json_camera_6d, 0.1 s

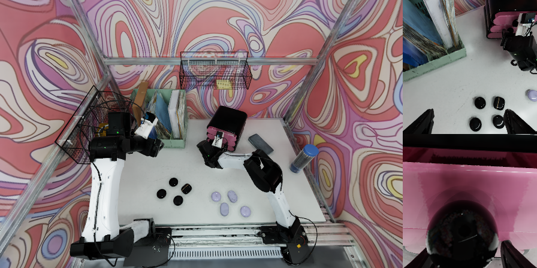R 117 49 988, 40 -46 79, 91 30 -29, 62. L -194 32 672, 30 -1 95, 90 33 -28, 73. Camera 881, 0 -64 -77
{"right": {"position": [0.117, 0.049, 0.988], "rotation": [0.101, -0.834, -0.543, 0.909, 0.300, -0.291], "gripper": 0.062}, "left": {"position": [-0.194, 0.032, 0.672], "rotation": [0.316, -0.943, -0.107, 0.899, 0.334, -0.285], "gripper": 0.073}}

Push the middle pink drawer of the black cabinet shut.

{"right": {"position": [0.121, 0.034, 0.999], "rotation": [0.106, -0.815, -0.570, 0.911, 0.309, -0.272], "gripper": 0.063}, "left": {"position": [-0.194, 0.032, 0.672], "rotation": [0.316, -0.943, -0.106, 0.898, 0.334, -0.285], "gripper": 0.074}}
